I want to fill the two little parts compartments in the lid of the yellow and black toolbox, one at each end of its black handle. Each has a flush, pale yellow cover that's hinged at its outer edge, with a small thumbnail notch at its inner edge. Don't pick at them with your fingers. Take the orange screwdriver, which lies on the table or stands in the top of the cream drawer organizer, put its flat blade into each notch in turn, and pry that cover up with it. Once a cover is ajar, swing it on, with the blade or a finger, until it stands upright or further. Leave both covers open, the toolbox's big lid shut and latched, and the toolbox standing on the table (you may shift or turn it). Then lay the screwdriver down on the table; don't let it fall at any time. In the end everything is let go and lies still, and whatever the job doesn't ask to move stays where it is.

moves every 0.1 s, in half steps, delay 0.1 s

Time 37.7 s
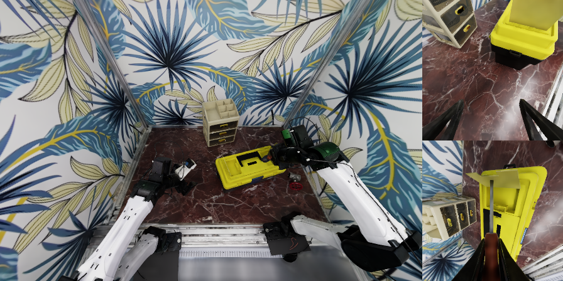C551 R575635335489586550528551419021 L481659320558569544561499421090

R463470488509500490490
R455456486517502481490
R474450493524506471490
R500454498528510463490
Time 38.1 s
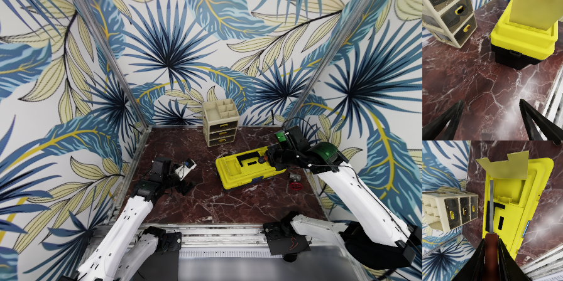C551 R568630332491583555535554423021 L481659320558569544561499421090

R537458528528518469490
R555458551525518475490
R563458565523518483490
R558460575521512485490
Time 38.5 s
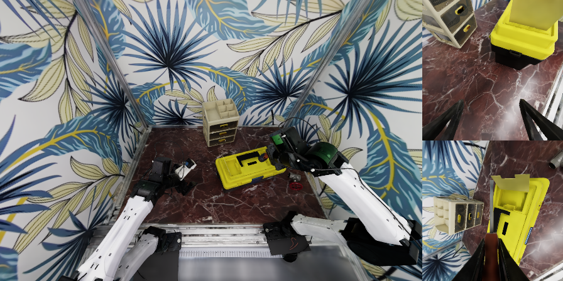C551 R572624335505577564538558428021 L481659320558569544561499421090

R550464577519506487490
R544468576517502489490
R542474578515498491490
R540480580512496493490
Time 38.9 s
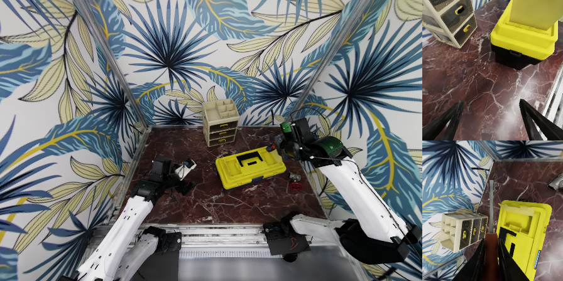C551 R582621344515572568536560429021 L481659320558569544561499421090

R538484580510494495490
R534492582508492496490
R534496582508490498490
R534500580508490500490
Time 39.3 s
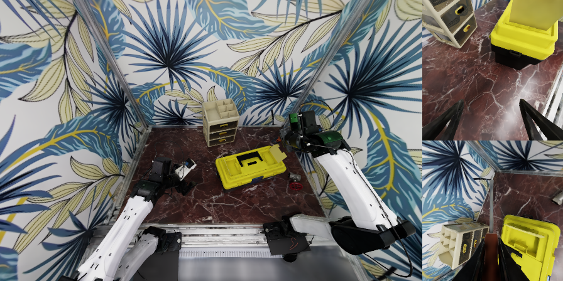C551 R592621354521570568537559428021 L481659320558569544561499421090

R515494561501466478490
R494488542496442454490
R481482527491424435490
R481480521490418425490
